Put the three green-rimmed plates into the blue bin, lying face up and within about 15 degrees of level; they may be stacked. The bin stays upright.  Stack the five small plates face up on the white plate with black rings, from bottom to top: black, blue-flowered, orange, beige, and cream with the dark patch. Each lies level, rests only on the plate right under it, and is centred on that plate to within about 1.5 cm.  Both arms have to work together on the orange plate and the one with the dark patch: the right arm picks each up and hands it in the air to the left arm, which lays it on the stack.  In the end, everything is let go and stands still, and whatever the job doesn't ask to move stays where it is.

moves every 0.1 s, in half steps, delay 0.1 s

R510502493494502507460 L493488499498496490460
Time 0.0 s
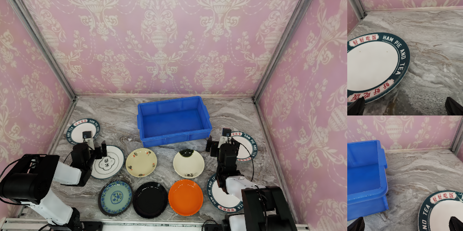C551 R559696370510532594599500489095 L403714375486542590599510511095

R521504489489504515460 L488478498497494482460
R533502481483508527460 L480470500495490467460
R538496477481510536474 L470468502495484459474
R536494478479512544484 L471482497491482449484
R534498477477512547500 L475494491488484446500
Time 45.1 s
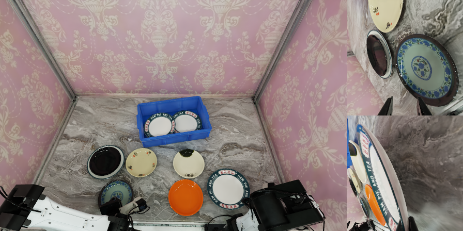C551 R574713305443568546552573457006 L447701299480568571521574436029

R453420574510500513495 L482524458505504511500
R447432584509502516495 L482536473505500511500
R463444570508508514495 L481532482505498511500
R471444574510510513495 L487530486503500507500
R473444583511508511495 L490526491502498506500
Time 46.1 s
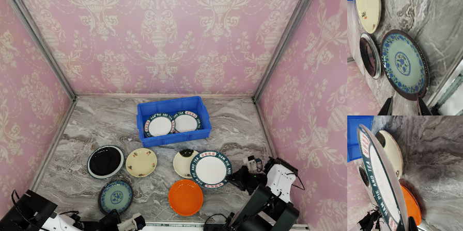C551 R557700323433567533556574462006 L446708291485566574516575436029

R474440592521504508495 L488506497502498510500
R473438594522504510495 L486506497502498510500
R468438598520500511495 L486504497502498510500
R455434608523494512495 L486504497502498510500
R467436595524498511495 L486504497502498510500
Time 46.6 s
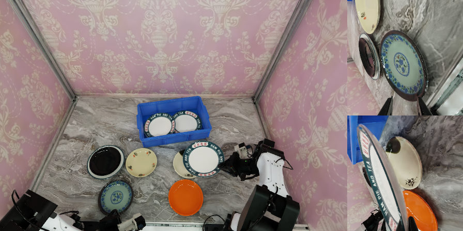C551 R550695335432567528558574464006 L447708291485566574516575436029

R464438594523498514495 L486504497502498510500
R459438598523496514495 L486504497502498510500
R448436612525490513495 L486504497504498509500
R458440596527492512495 L488500498503500507500
R457444597528492514495 L489498500502500506500
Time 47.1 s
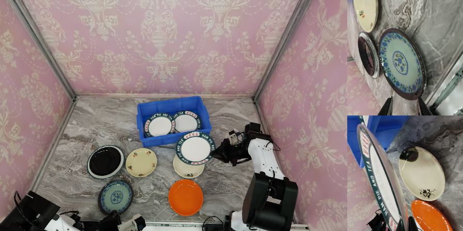C551 R542692347429567523559574467006 L446709290483566574515575436029

R451448599526492515495 L492496501
R441450610526488515495 L493496503
R449448596528490514495 L493496503
R451448595529490516495 L493496503
R447446599529490516495 L493496503
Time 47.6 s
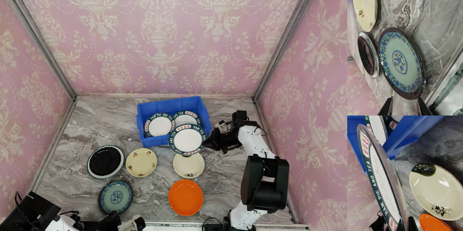C551 R535693359427566519560574470006 L446710290483566574515576436029

R436448610528486519495 L493496503
R444448593528488519495 L493494503
R444446589528488519495 L494496502
R442444592528486519495 L494496502
R432444605528484519495 L496496502
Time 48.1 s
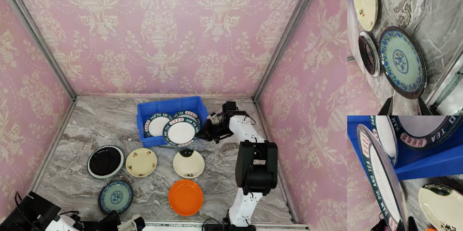C551 R528694372425565515560575474006 L445709290483565574514576436029

R440446584524486520495 L496498502
R439450576519486520495 L496498502
R439448576518484521495 L496498502
R432448586520484522495
R437450572520484522495
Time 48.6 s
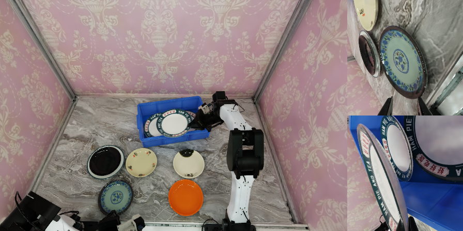C551 R520695387423563511561577480006 L445709290482565574514576437029

R445452554518486521495
R451450549519486520495
R455450547521488519495
R457450542521488519495
R458450535519488520495
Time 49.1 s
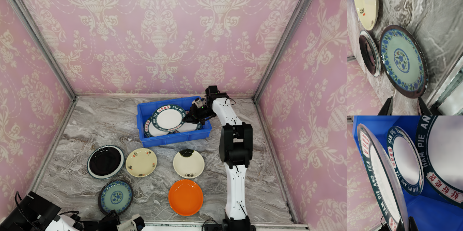C551 R514696395422562507561578483006 L445709290482565574513576437029

R461448532519490520495
R462448529521490519495
R464448528521490519495
R462448534521490519495
R462448534521490519495
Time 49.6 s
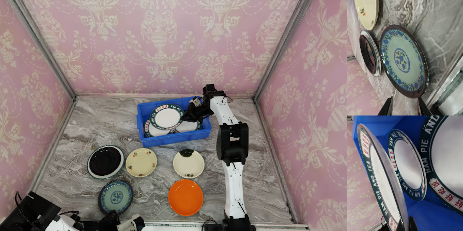C551 R512697398422562505561578484006 L445709290482564574513576437029

R466448528521490519495
R469448520519492520495
R470446517521492519495
R471444519521492519495
R471444519521492519495
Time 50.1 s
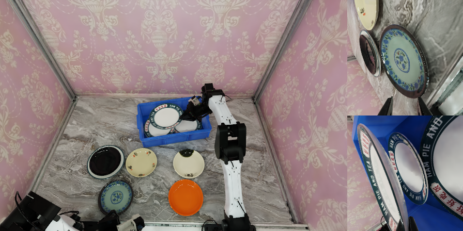C551 R511698399422562504561578484006 L445709290482564574513576437029

R471444519521492519495
R472446521521492519495
R472446521521494519495
R472446521521494519495
R472446521522494521495
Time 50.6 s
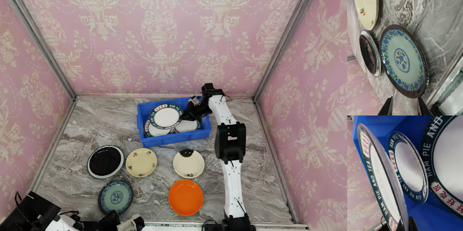C551 R511698399422562503561578484006 L445709290482564574513576437029

R472446521522494521495
R472446521521494519495
R472446521523494518495
R472448521523494518495
R472448521523494518495
R472448521523494518495
R472448521521494519495
R472448521521494519495
R475450517520494517495
R477452518520494516495
R480452519520496516495
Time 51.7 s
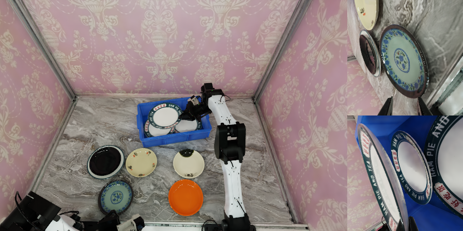C551 R510697399420561503560579485006 L445709290482564574513576437029

R480452519520496516495
R480452519520496516495
R480452519520496516495
R480452519520496516495
R481456517519496514495
R486462513515496511495
R493468509511498506495
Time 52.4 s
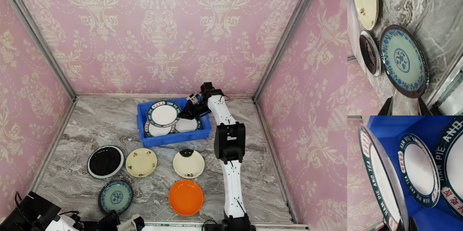C551 R508695401418557505556582489006 L445709290482564574513576437029

R497472508509500505495
R499474507508500503495
R499476507508500503495
R500478504507500501495
R501478506507500501495
R494480492498504501495 L500520500
R487484480489508500495 L500540500
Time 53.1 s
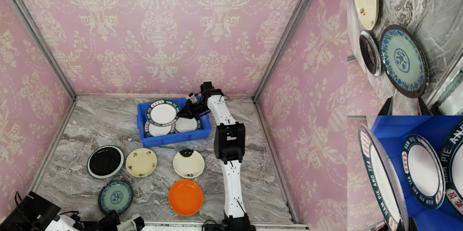C551 R507694401417555505555583491006 L445709291482564574513576437029

R488504481493504488495 L502558499
R492516491501500476495 L507570495
R499526503510496463495 L510562493
R510542509511496454495 L512550493498500494500
R512566512508492457495 L511532500497498493500
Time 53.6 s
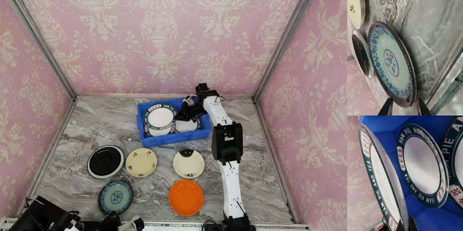C551 R504696398421561503560579489006 L443718291480563575511578438029

R512596512502488460495 L508522508
R503604503497492468495 L502514519
R495596493493496475495 L501508528
R499564492497498482495 L503504532
R503544503503500486495 L509502531
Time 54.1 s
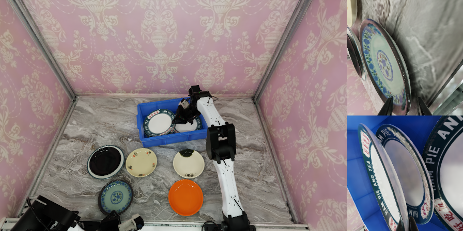C551 R501707399430572499572570494006 L442721293479565573514576437029

R512538508503502488495 L512502523503506497500
R513536505502502488495 L513502516504508498500
R513528505502502488514 L515504511504508498479
R511524506502502490511 L517508508503506497479
R515524504500502489509 L515506504503504497480
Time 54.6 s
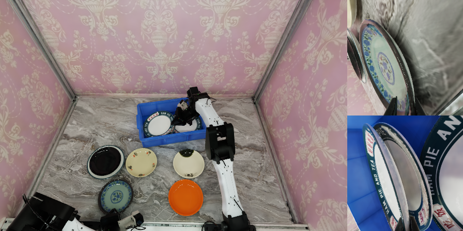C551 R500709399431572499572569495012 L441721295480565573513576436014

R518524501500502489500 L513502505504504498491
R528522499500502489500 L511488504504504500494
R536520498500502489500 L511476504504504500495
R542512497500502489500 L504452520504498498495
R541500500502502490500 L499430538502494499495
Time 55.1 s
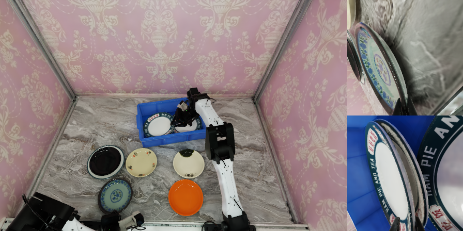C551 R501711398431572498572569495017 L442721295481566572514575435006

R546494500502502490500 L493420549503490501495
R545480498501502491500 L483430568502488506495
R539466494501502491500 L479446583501488508495
R535454496501502491500 L478456592501488508495
R533446497500506500500 L482464595502490506495
